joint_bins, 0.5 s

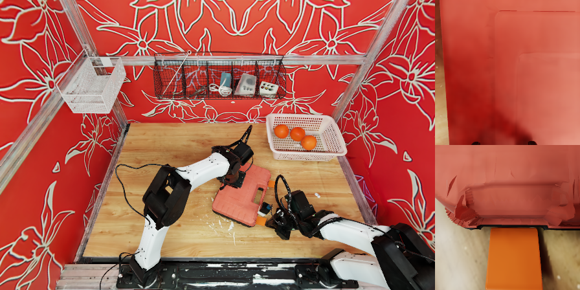R joints 27 71 17 -8 -24 -34, 177 -136 15, 20 56 -80, 92 -38 -4, 0. L joints -44 119 93 -50 -5 -19, 337 4 71, 24 -10 -97, -39 -92 0, 29. Camera -131 63 876, 64 0 -77, 0 -100 0

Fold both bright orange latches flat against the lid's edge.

142 135 142 126 136 139 0 128 128 128 128 128 128 78
